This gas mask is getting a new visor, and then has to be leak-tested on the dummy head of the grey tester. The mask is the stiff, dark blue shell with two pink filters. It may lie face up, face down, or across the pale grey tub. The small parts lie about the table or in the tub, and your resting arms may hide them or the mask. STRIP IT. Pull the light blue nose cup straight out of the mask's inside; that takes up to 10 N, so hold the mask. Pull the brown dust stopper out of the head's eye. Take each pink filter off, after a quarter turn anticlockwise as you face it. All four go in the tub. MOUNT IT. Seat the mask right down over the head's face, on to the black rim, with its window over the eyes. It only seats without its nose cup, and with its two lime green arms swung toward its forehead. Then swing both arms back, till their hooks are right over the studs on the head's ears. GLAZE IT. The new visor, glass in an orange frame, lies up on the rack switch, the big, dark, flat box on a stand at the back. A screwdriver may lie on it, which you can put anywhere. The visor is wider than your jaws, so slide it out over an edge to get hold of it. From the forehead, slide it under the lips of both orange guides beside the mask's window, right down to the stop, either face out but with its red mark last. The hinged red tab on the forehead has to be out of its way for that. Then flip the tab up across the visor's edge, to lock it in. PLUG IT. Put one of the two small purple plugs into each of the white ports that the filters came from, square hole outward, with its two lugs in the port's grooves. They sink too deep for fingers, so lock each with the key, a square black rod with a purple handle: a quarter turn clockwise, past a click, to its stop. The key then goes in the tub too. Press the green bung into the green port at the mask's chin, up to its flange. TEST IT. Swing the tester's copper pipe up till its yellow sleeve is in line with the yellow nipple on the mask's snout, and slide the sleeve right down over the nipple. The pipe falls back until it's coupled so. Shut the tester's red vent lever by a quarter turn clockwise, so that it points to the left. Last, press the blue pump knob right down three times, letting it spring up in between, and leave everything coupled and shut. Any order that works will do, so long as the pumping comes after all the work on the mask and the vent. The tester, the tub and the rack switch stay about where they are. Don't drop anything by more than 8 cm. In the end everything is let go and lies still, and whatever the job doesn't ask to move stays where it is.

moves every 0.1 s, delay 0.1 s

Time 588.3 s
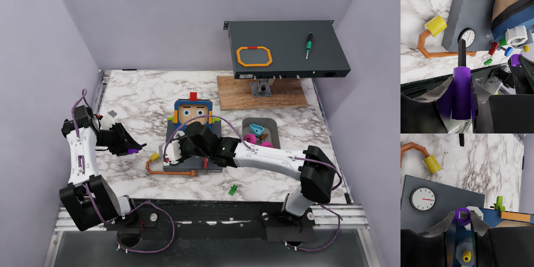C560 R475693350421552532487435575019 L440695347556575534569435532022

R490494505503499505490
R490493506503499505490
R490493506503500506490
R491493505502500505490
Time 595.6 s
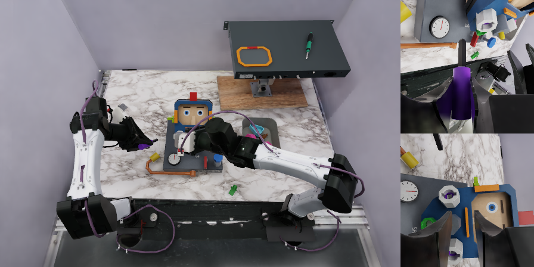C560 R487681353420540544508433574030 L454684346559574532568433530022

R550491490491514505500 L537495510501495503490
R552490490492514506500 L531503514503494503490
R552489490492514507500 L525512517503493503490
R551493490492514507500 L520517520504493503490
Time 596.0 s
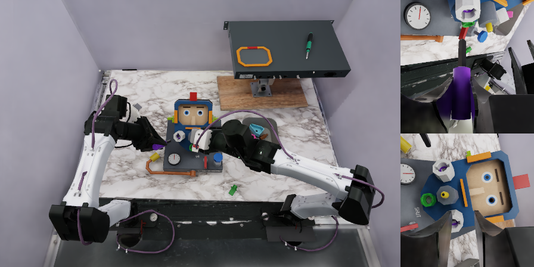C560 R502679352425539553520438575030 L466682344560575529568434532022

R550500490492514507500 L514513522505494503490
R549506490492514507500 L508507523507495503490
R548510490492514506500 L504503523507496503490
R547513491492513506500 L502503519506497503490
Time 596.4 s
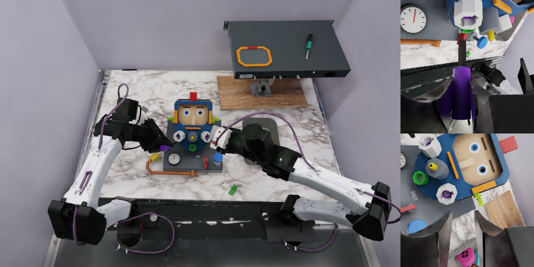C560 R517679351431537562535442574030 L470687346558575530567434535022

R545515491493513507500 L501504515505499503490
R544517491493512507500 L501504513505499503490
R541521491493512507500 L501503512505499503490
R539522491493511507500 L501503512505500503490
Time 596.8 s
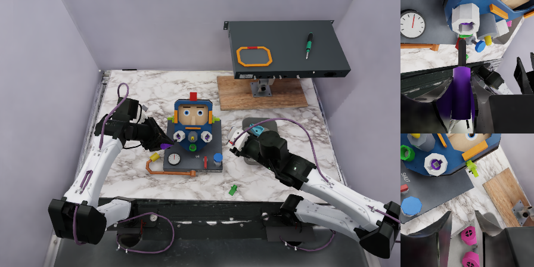C560 R531684351438536570548448570030 L471687347558575532566434535022

R534523491493509506500 L500502512505500503490
R523517491494506505500 L500502510504500503490
R516514490495503505500 L500501507503500503490
R511513490495502505500 L500500504502500502490
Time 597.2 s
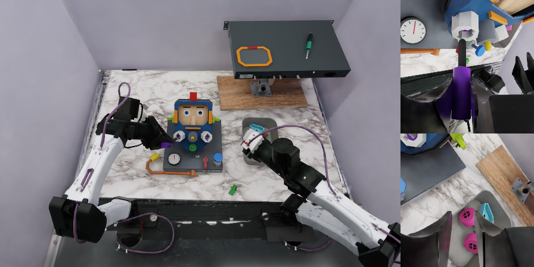C560 R543689351446535576559452564030 L471688350556575534567434534022

R512516490495501504500 L500499502
R510512491496501504500 L500498501
R506509491497500504500 L500498500
R504508491497499504500 L500498500
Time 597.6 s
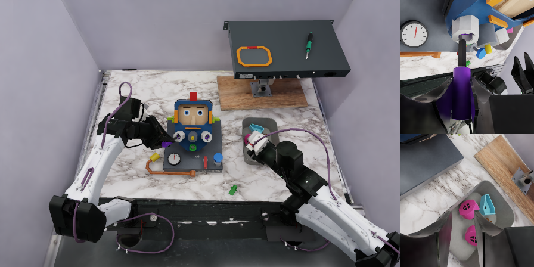C560 R548694350449535578563454562030 L471688350555576535568435534022

R503507491497499504500 L500498500
R503505492497499504500 L500498500
R502505492497499504500 L500498500
R502505492497499504500 L500497500
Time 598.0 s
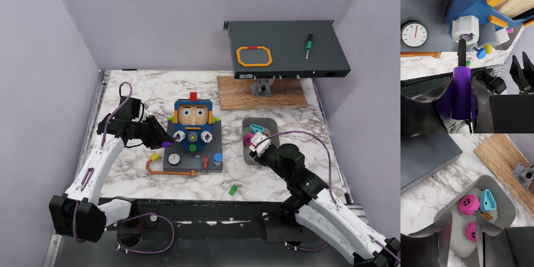C560 R550696350450535579565455561030 L471688350555576535568435534022

R500504492497499503500 L500497500
R498501492497498503500 L500498500
R496500493497497503500
R496500493498497503500
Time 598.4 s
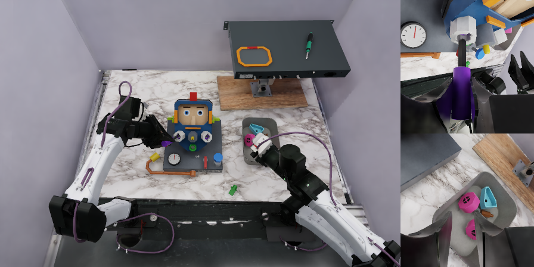C560 R551697350451535579566456561030 L471687351555576535568435533022

R496499493498498503500
R496500492498498502500
R496499493498498502500
R497500495
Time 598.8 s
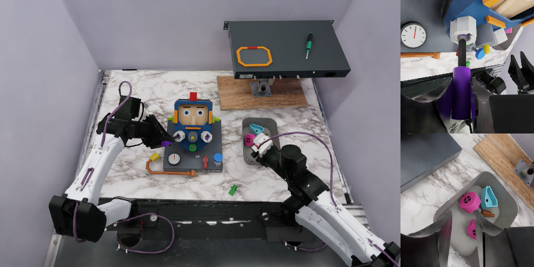C560 R551697349450535579567457561030 L471687351555576535568435533022

R498500497
R498498498
R499497500
R499496500
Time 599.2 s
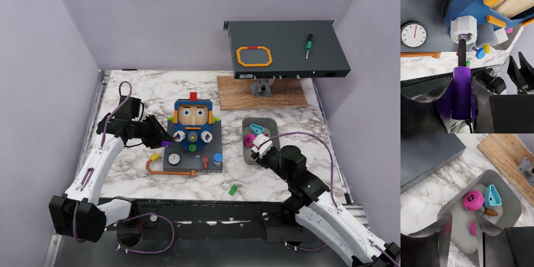C560 R551698348449537578566459563030 L471688351555576535568435533022

R500496501
R500496501
R500496501
R500496501
R500496501
R500496501
R500497501 L502501499501500500490
R500497501 L504501498
R500497501 L504501499
R500497501 L504501499
R500498501 L503501499
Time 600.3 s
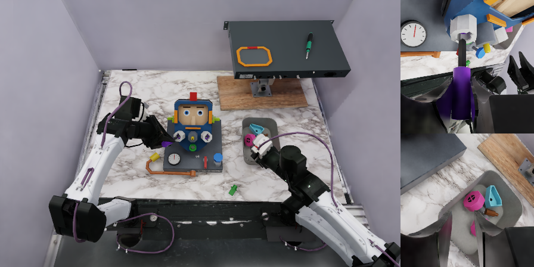C560 R551698348449536578566459563030 L471687350555576535568435533022

L502501500
L502501500
hold
hold
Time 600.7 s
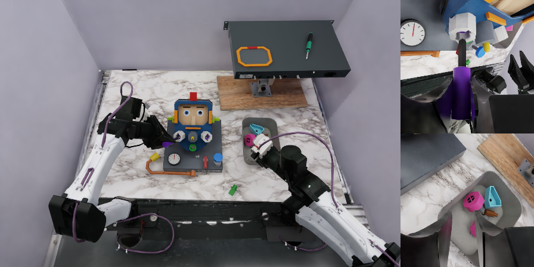C560 R551698348449536578566459563030 L472688350556576534568435532022

hold
L498500502
L499501501
hold
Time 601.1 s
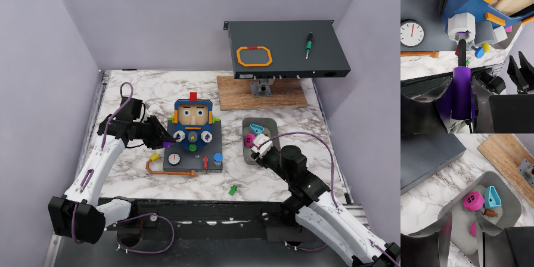C560 R551698348449536578566459563030 L472688350556575535568434533022

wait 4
L501500501
L501501501
L501502502
L502503503
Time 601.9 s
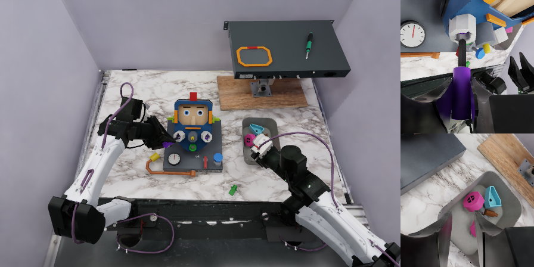C560 R551698348449536578566459563030 L472688350555575536568435532022

L502504504
L503505505
L502506507
L502508508
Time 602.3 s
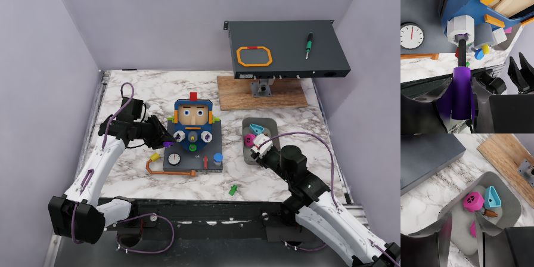C560 R551697348449536578566459563030 L472688351556575536568434532022

L502508506
L501507504
L501505503
L501504503
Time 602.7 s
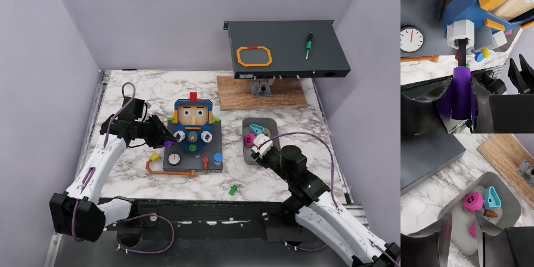C560 R551697348449536578566459563030 L473689352555575536568434532022

L500504502
L500504502
L500504502
L500503501
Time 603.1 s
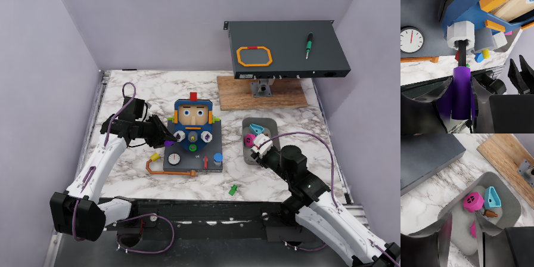C560 R551697348449536578566459563030 L473690352555575536568434532022

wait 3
L500500501
L500501501
L500501502
L500502502
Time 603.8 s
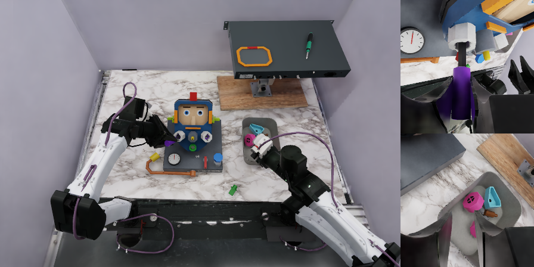C560 R551697348449536578566459563030 L473690353555575536568435532022

L500502503
L500502503
L500502503
L501502503
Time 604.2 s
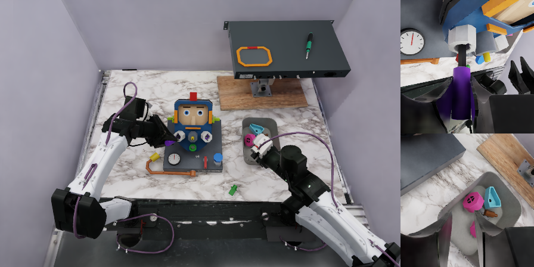C560 R551697348449536578566459563030 L473691353555576535568435533022

L501503504
L502504505
L503506506
L504506506
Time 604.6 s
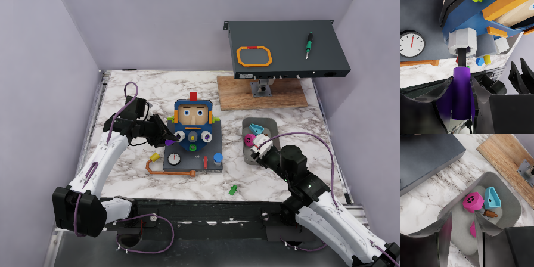C560 R551697348449536578566459563031 L473692354555576535568435533022

L504505505
L503503504
L503503504
L503503504
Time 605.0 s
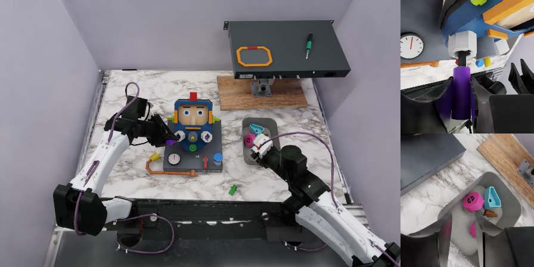C560 R551697348449536578566459563031 L474692354555576535568435533022

L502503504
L502504504
L502504504
L502503504
L502503504
L502503504
L502503504
L502503504
L502503504
L502503504
L502503504502501501490
L502503504503502502490
L502503504505507507490
L502503504507512512490
L502502504509517517490
L502502504510519519490
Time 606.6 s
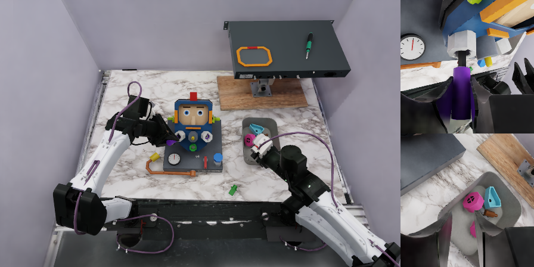C560 R551697348449536578566459563031 L475692354553577535573437528022

L501502504511520519490
L501504504511520519490
L501504504511521519490
L501503504511521520490
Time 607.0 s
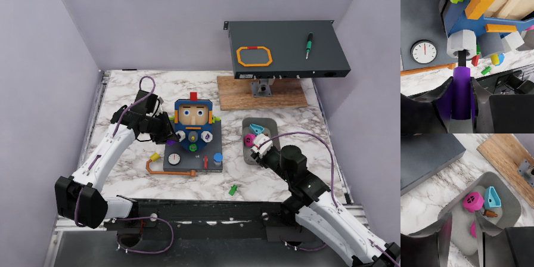C560 R551697348449536578566459563031 L475692354545583533586450510022

L501503504511521520490
L501504504510521520490
L501504504510521519490
L501503504509520519490
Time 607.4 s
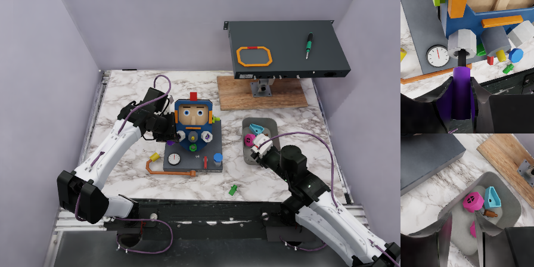C560 R551697348449536578566459563031 L476692354535587534594466489022

L501504504509520519490
L502503504509520519490
L501503504509520519490
L501504503509520519490
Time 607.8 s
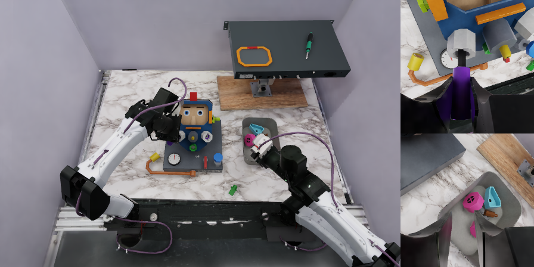C560 R551697348449536578566459563031 L476692354525590536594485470022

L502504503508520519490
L502504503508520519490
L501503504508520519490
L502503504508520519490
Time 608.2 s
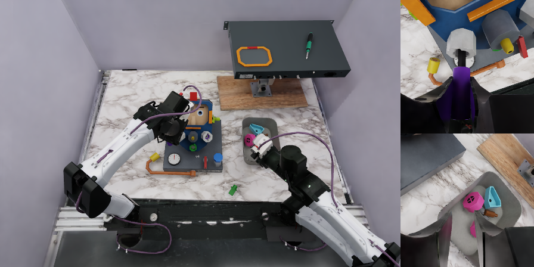C560 R551697348449536578566459563031 L476692354516590541588505453022

L502503504508520519490
L502503504508520519490
L502503503507519519490
L502503503507519519490
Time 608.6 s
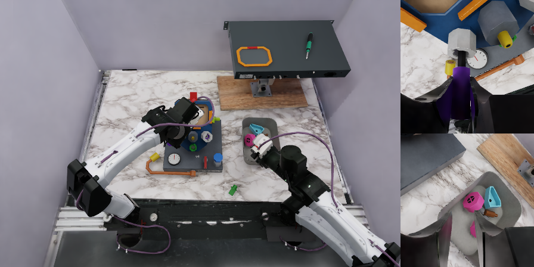C560 R551697348449536578566459563031 L477692353508588547576525440022

L501504503507519519490
L501504503508519518490
L501504503508519518490
L501504503508519518490
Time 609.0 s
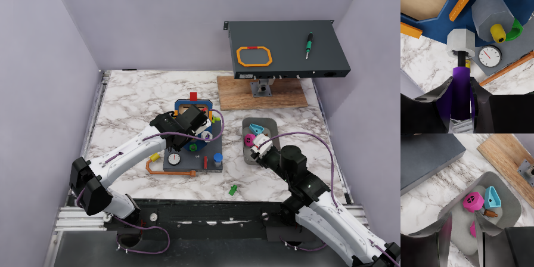C560 R551697348449536578566459563031 L477692353500585553558543431022

L501504503505514513490
L501504503502511509490
L502504503501509506490
L502503503500508506490
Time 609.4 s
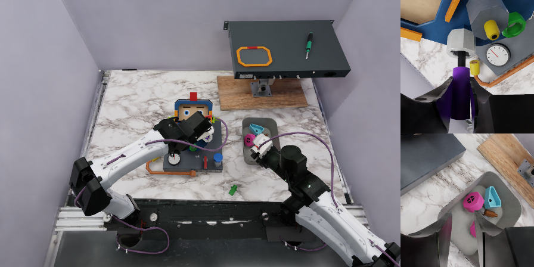C560 R551697348449536578566459563031 L477693353498582557548551429022

L502504503500508505490
L502504503500507505490
L502504503500507505490
L502504503500507505490
L502504503500507505490
L502504503500507505490
L502504503500507505490
L502504503500507505490
L502504503500507505490
L502503503498503501490
L501502502496500497490
L501501502495496494490
L501500501493493490490
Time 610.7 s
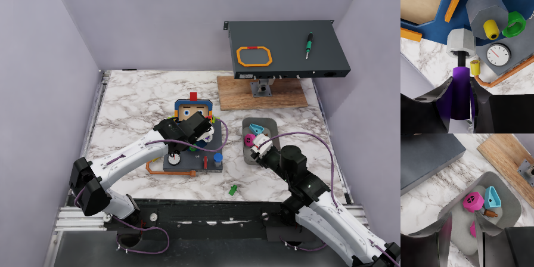C560 R551697348449536578566459563031 L477693353498582557548551429022

L502500500494494491490
L502500500495496493490
L502500500496498496490
L502500500496499496490
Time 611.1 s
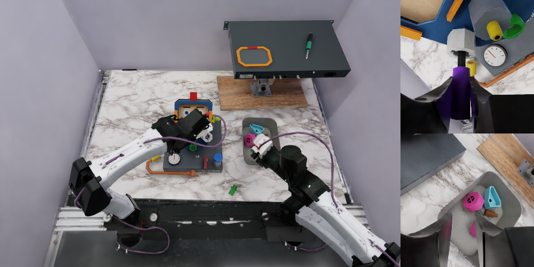C560 R551697348449536578566459563031 L477693353499583555553547429022

L502500500496499496490
L502500500496499497490
L502500500497499497490
L502501499
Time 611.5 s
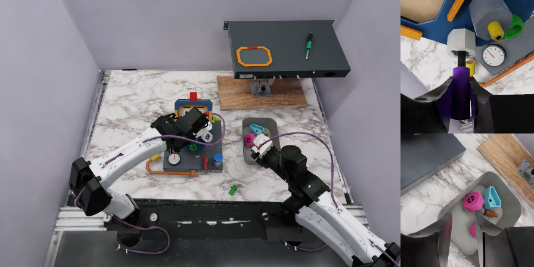C560 R551697348449536578566459563031 L477693353500585553554545429022

L502501499
L502501499
L502501499
L502501500
L502501499
R512491504500506502469 L502500499499501499540
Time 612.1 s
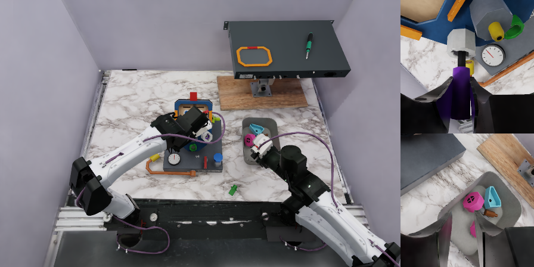C560 R551697348449536578566459563031 L477692353500585553555544429022

R524483508500512504469 L502500499499501499540
R529478509500514506479 L500500500500500500534
R535469510500517508500 L494495501502499502500
R534462509501517510500 L492494501503499503500
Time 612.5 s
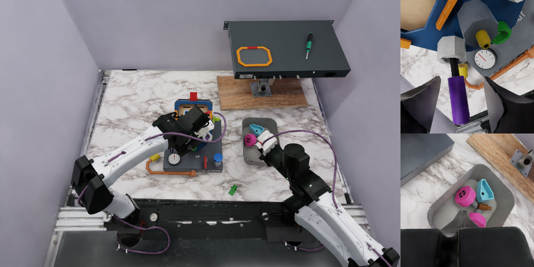C560 R557697350457536583573460556000 L480694353505587549555539426061

R530464507501515509500 L491494501503499503500
R531466506500515509500 L489487494503499503500
R531468505499515509500 L486481488503499503500
R529471505499514509500 L485479484502499503500
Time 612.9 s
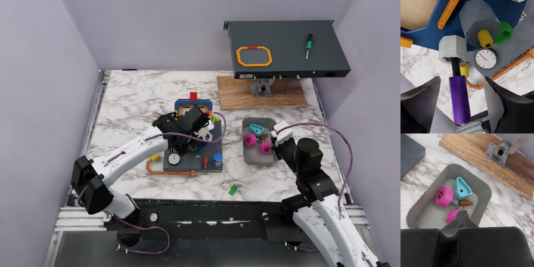C560 R568687354470532590584465540000 L479694352504586550556540427061

R530471506498515509500 L487482486505500498500
R530472507498515510500 L491488487508503495500
R528473506498514509500 L493495489509504494500
R529470507499515509500 L495499492510505492500
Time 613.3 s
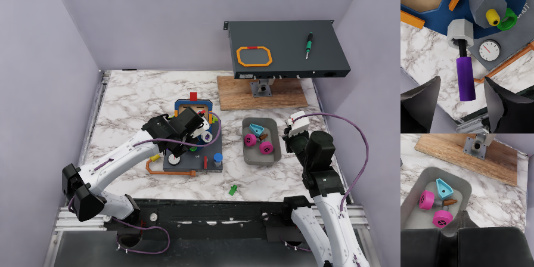C560 R578680357485531594592471524000 L475688349507584554557541429061

R530469506500515509500 L499499496511505491500
R528471506500514509500 L502500499511506492500
R531470506500515509500 L503498499512506491500
R530470506500516510500 L505498499513507490500
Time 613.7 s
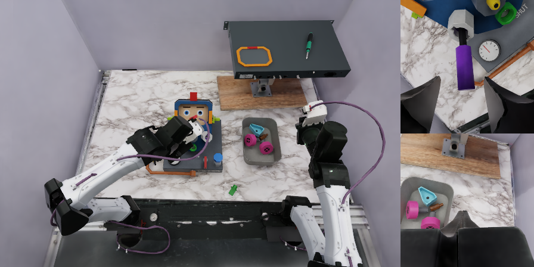C560 R589673360499531595597477509000 L472688346515578561560542431061

R528471505500515509500 L505499499512507491500
R530469506501516509500 L505497499513507490500
R533469506501518509500 L506496499513507490500
R533470504501517508500 L506498499512507491500
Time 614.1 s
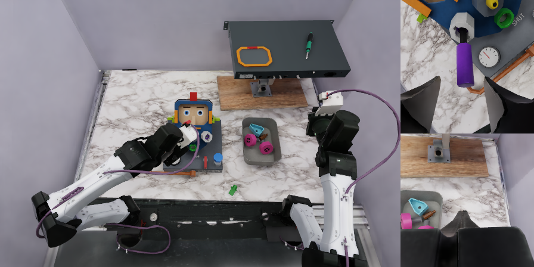C560 R597666363510532594599484495000 L471688345525569568561543434061

R535469505501519508500 L506497498512508490500
R536469503501519509500 L506497499513508490500
R534471502501519508500 L507498498512508490500
R532472501501518507500 L508497498511508491500
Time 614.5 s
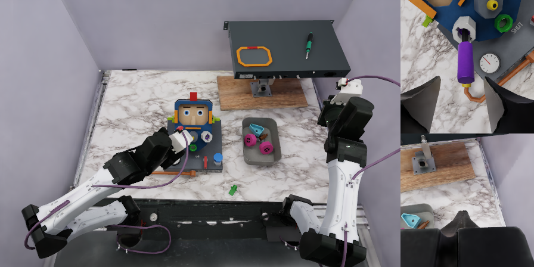C560 R607659367523533591597491479000 L469688343534558574563544436061

R526477499500516506500 L510497499509508492500
R523479498500514506500 L511498499508508493500
R521481496501513505500 L510499499507507494500
R518481494502511504500 L509499499506506495500
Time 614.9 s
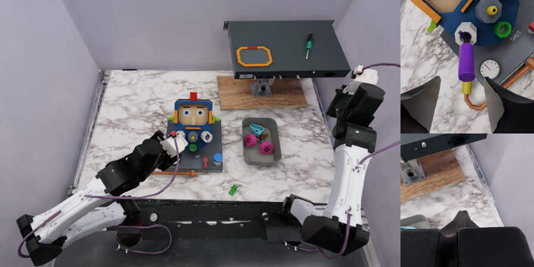C560 R615655370533537587594496466000 L469687343541549577565544438061

R515482493502510503500 L509499499505506496500
R512484494501508503500 L509499499504505497500
R508487494501506502500 L508501498507507494500
R506489493501505501500 L506501495510509490500
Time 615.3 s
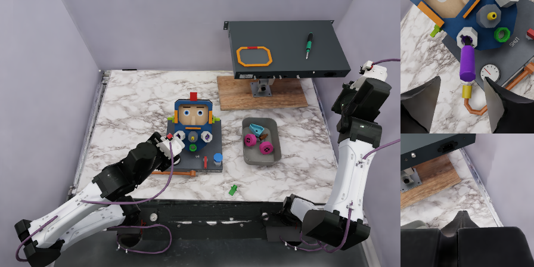C560 R619653371537538585592498460000 L469686342545543579566544439061

R504490492501504501500 L505500493514510487500
R504490492502503500500 L504494493517510484500
R503489492502503500500 L507491497513508488500
R503488493502503500500 L509494501508506494500
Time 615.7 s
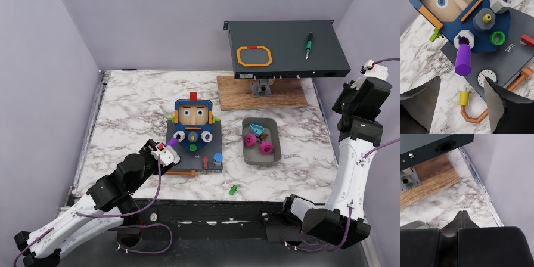C560 R619653371538538584591499459000 L467687339554528580567542440061

R502489493502503500500 L510494502505505498500
R502490495 L509497502503504499500
R501496496 L508499502502504500500
R500499497 L507501501502503500500
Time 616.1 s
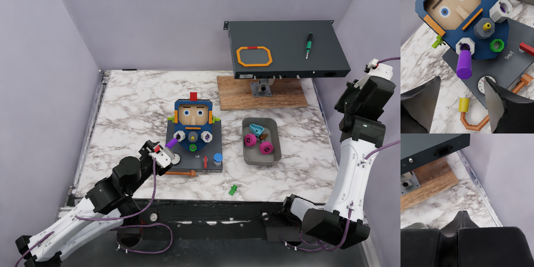C560 R620650369540537584590499457000 L468686339557522579568542440061

L506502501501503501500
L504503500
hold
hold
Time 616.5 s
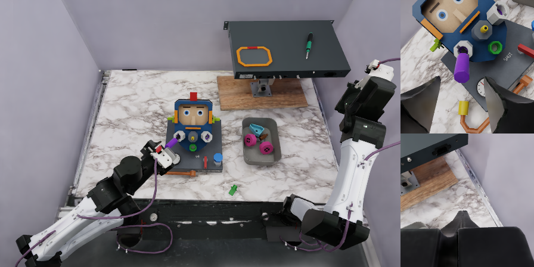C560 R620650369541537583590500456000 L470686340558522578566543439061

hold
hold
hold
L498504503500500497493
L497508505500500494493
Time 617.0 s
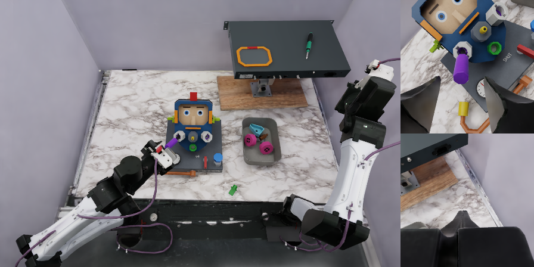C560 R620650369541537583590500456000 L470686340559522578566543438060

L500509509501500493494
L506503511503502492500
L511497510503503493500
L511496509502503494500
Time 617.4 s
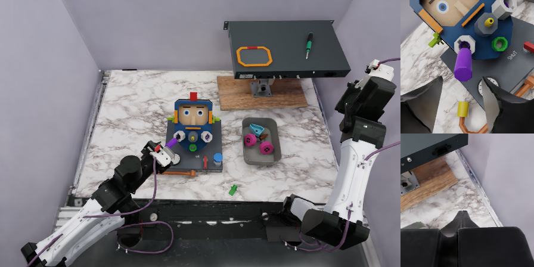C560 R620650369541537583590500456000 L469691343558520579568541440055

L509497508502502496500
L507498508502501497500
L507499508501501497500
L506500508
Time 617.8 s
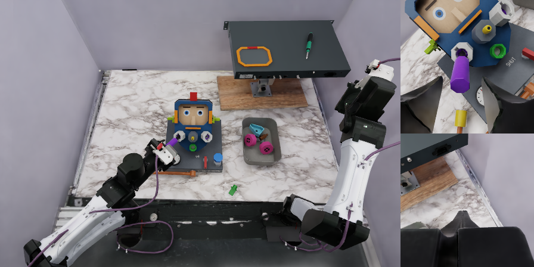C560 R620650369541537583590500456000 L471692345560518578568540439055

L505500508
L505500508
L506499508
L506500508
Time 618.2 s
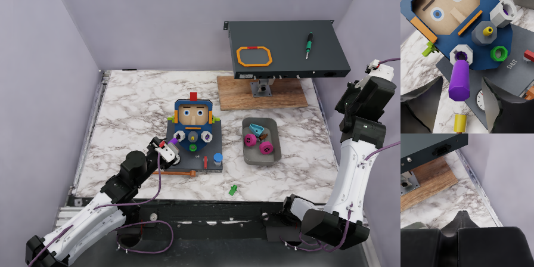C560 R620650369541537583590500456000 L473693348560519578568540438055

L504499506
L503499505
L502499505
L503500505501499499500
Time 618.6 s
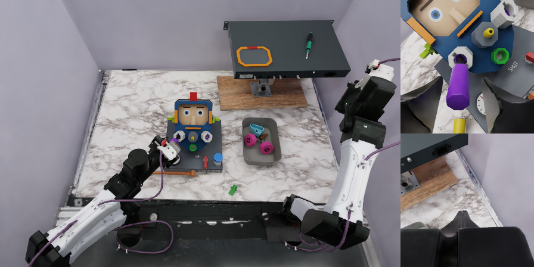C560 R620650369541537583590500456000 L474695350560518578568540438055

L502501503
L501499502
L499496502
L499496501
